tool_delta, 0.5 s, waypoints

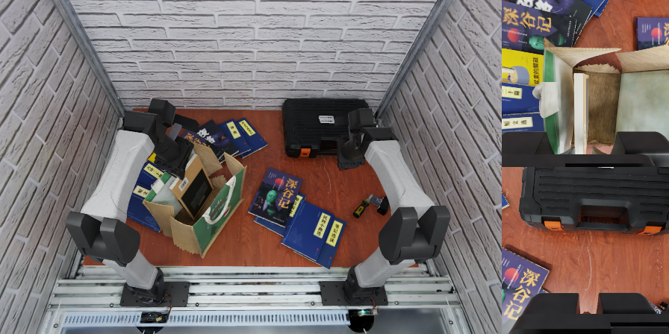R 310 760 479, -2 90 43, 100 0 4, 0. L -208 700 411, 22 95 21, 89 -11 -44, 22. Camera 928, 1 84 54, 100 -1 0

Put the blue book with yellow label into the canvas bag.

R500500500500500500500 L524536439518539523511
